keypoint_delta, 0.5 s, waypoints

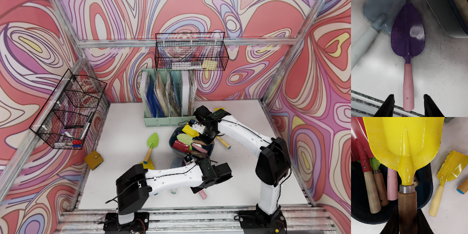R 152 750 456, 2 97 22, 62 -18 76, 21. L 89 780 247, -3 97 26, 88 -10 47, 38. Camera 872, -1 78 63, 100 2 0

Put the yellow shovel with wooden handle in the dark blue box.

R481509508500496514475503492 L500500500504500502496500498
